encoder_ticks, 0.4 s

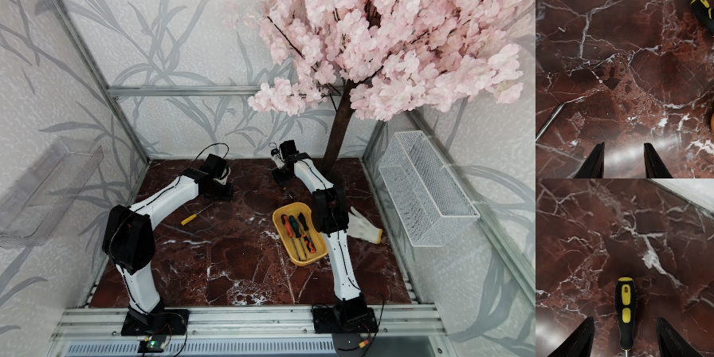R joints 16 143 127 -45 -7 -13, 571 -120 59, 42 25 -87, 51 -86 0, 55. L joints -25 108 89 -44 2 -16, 417 104 126, 38 -22 -90, -20 -97 15, 35. Camera -125 -58 884, 64 0 -77, -1 -100 0
2228,3673,3495,1533,1971,1905,55,1762,3276,3056,1546,2067,1865,35

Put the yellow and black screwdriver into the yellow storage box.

2232,3777,3584,1536,1969,1899,55,1762,3276,3056,1546,2067,1865,36
